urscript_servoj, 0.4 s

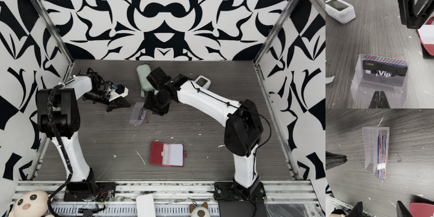R joints 45 116 101 -50 -14 58, 315 69 141, 10 46 -88, -16 -87 -47, 41. L joints 4 119 82 -60 59 99, 364 172 100, -4 -86 -50, -100 4 2, 0. Camera -93 18 839, 51 -1 -86, 0 -100 1
servoj([0.7820, 2.0251, 1.7546, -0.8782, -0.2528, 1.0169]) # right
rq_move(140) # right
servoj([0.0731, 2.0688, 1.4336, -1.0429, 1.0279, 1.7200]) # left
rq_move(255) # left

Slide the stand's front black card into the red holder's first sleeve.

servoj([0.7701, 2.1573, 1.8950, -0.9431, -0.2450, 1.0259]) # right
rq_move(143) # right
servoj([0.0758, 2.0726, 1.4426, -1.0566, 1.0266, 1.7294]) # left
